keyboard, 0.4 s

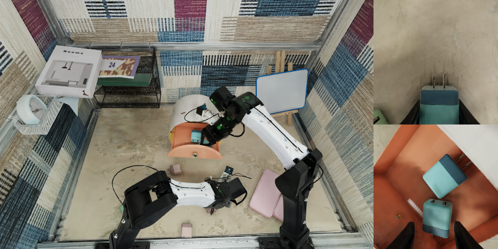R 82 659 456, -44 90 3, 69 31 65, 53. L 150 870 335, 21 86 47, 91 1 -42, 41. Camera 885, 0 77 63, 100 0 0

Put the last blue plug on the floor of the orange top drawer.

R> d3 r18 w1 L> d13 r25 s34 e7 j2 x11
